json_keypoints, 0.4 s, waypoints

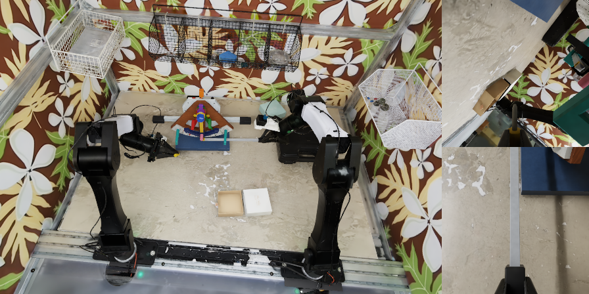R 429 -143 109, -1 61 -79, 100 8 5, 15. L 340 195 92, -2 -92 -39, 56 -33 76, 11. Camera -158 2 876, 57 2 -82, 8 -100 3
{"right": {"points": [430.4, -216.1, 203.9, 411.5, -144.0, 108.3, 446.3, -141.1, 110.1]}, "left": {"points": [342.6, 305.9, 138.2, 348.8, 190.1, 103.6, 331.6, 200.4, 80.0]}}

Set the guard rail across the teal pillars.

{"right": {"points": [426.3, -167.3, 202.4, 414.6, -94.1, 107.5, 434.5, -92.4, 108.5]}, "left": {"points": [342.5, 305.7, 138.3, 345.6, 191.7, 99.7, 334.5, 198.3, 84.4]}}
